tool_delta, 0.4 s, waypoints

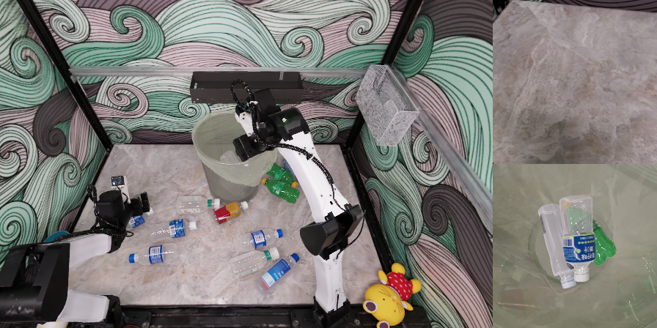R 14 556 546, -29 81 51, 84 -3 54, 77. L -405 769 507, -16 46 88, 99 1 17, 94. Camera 881, 1 76 65, 100 -1 0

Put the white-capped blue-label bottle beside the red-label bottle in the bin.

R461377454522515451501 L500500500500500500501
